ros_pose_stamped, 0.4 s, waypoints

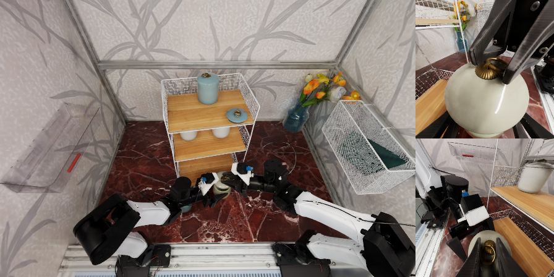R 222 -7 225, 26 94 -22, 96 -25 7, 25. L 225 7 149, 39 -90 -21, -92 -40 1, 74. Camera -118 66 880, 63 -1 -77, -1 -100 1
right_pose: {position: {x: 0.2220, y: -0.0072, z: 0.2246}, orientation: {x: -0.605, y: -0.493, z: -0.511, w: 0.360}}
right_gripper: {position: 0.0254}
left_pose: {position: {x: 0.2249, y: 0.0072, z: 0.1486}, orientation: {x: 0.652, y: -0.425, z: 0.524, w: 0.347}}
left_gripper: {position: 0.0744}

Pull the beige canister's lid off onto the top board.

right_pose: {position: {x: 0.2109, y: -0.0460, z: 0.2387}, orientation: {x: -0.605, y: -0.493, z: -0.514, w: 0.356}}
right_gripper: {position: 0.0000}
left_pose: {position: {x: 0.2241, y: 0.0088, z: 0.1435}, orientation: {x: 0.652, y: -0.427, z: 0.523, w: 0.346}}
left_gripper: {position: 0.0617}
